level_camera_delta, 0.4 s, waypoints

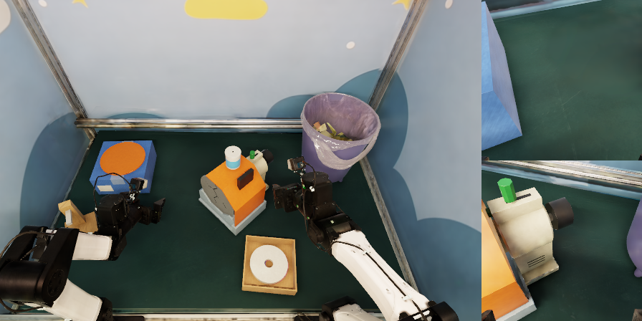R 158 678 480, -21 49 85, 96 -4 26, 89. L -293 803 509, 26 40 88, 95 3 -30, 93. Camera 882, 1 76 64, 100 -2 0

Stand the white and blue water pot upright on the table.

R429435496493477502495
